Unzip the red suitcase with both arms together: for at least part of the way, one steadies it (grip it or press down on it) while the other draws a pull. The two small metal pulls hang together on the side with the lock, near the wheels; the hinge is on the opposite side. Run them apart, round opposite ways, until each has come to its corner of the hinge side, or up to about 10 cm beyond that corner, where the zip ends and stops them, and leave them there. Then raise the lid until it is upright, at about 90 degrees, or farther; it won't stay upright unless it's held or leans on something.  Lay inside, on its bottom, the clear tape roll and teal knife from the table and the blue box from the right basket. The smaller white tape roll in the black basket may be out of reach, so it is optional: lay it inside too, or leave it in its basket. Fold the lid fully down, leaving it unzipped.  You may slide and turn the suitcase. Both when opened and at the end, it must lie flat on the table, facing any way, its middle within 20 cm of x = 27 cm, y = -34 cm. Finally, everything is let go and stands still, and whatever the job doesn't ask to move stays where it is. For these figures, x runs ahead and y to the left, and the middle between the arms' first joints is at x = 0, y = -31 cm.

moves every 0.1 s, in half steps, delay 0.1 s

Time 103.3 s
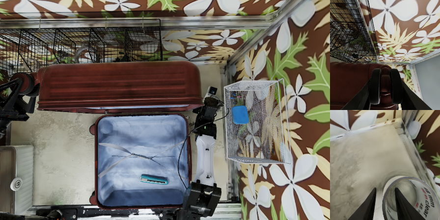C586 R548729278521578558594499467037 L412613274565501576500400501046

R496512499497494501500 L472496508499490502490
R494512498497494501500 L472496508499490502490
R494512498497494501500 L472494508500490500490
R494512498 L472492508502490501490
R497512497 L472492508502490501490
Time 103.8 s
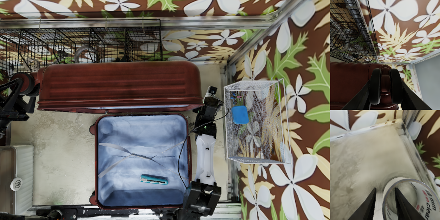C586 R548729279521578559595499468037 L412613274565501576500400501046

R497510497 L472494508500490500490
R495510496 L472496508499490502490
R496508494 L472496508499490502490
R496508494 L472494508500490500490
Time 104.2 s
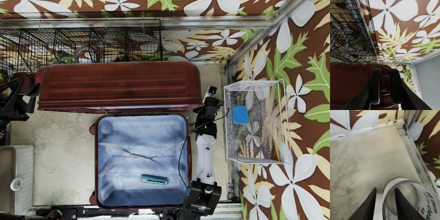C586 R548730279520578559595499469037 L412613274565501576500400501046

R496508494 L472494508502490501490
R497508495 L472492508502490501490
R497508495 L472494508500490500490
R497508495 L472496508499490502490
R497508495 L472496508499490502490
R497508495 L472494508500490500490
R497508495 L472494508502490501490
R497508495 L472492508502490501490
R497508495 L472494508500490500490
R497506495497500501495 L472496508499490502490
R499506496497500501495 L472496508499490502490
R499504496497502501490 L472494508500490500490
R501502496497502501490 L472492508502490501490
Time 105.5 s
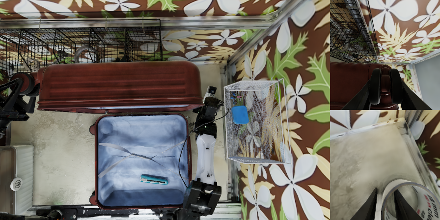C586 R548730279519578559595499470031 L412613274565501576500400501046

R501502498500502500490 L472494508502490501490
R501500498500502500490 L472494508500490500490
R500500500500502500490 L472496508499490502490
R502500501500502500495 L472496508499490502490
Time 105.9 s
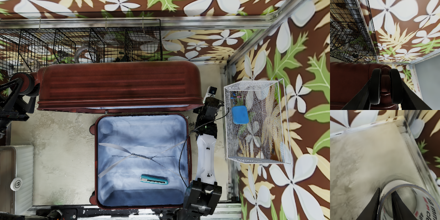C586 R548731278519579558595499469022 L412613274565501576500400501046

R502498501500502500495 L472494508500490500490
R501494496500502500495 L472492508502490501490
R500490494500500500505 L472494508502490501490
R498478487 L472494508500490500490
R496468482 L472496508499490502490
R491450470 L472496508499490502490
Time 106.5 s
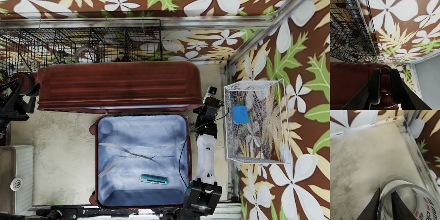C586 R548731278519579558595499469022 L412613274565501576500400501046

R489432463 L472494508500490500490
R487418458503502499505 L472492508502490501490
R485402461509502497505 L472494508502490501490
R478384463517502493500 L472494508500490500490
